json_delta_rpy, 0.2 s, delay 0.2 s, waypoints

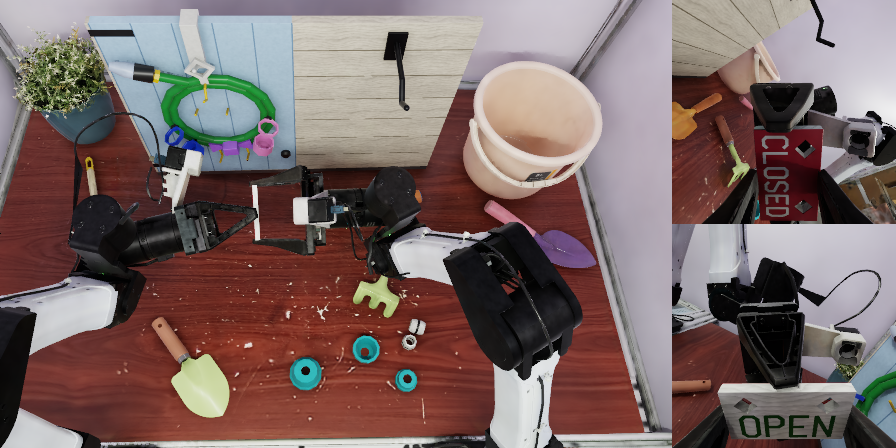R 332 57 207, -9 99 6, 88 5 46, 75. L 325 76 212, 26 -97 3, -46 -10 88, 43. Camera -7 -7 861, 44 -6 -90, -2 -100 5

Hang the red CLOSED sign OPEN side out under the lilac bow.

{"right": {"position": {"x": -0.2, "y": 0.1, "z": 0.9}, "rotation": {"roll": -0.2, "pitch": 0.0, "yaw": 0.3}, "grip": 0.39}, "left": {"position": {"x": -0.8, "y": -1.0, "z": -0.3}, "rotation": {"roll": 0.1, "pitch": -0.4, "yaw": -0.5}, "grip": 0.67}}
